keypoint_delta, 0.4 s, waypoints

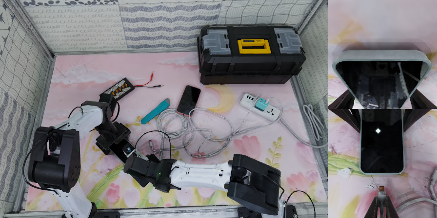R -97 887 204, -39 85 36, 68 0 73, 9. L -188 906 289, 19 97 -17, 68 -1 73, 73. Camera 921, -1 90 44, 100 1 0

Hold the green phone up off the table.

R495479504509502508497502493 L499467501490500489511500512
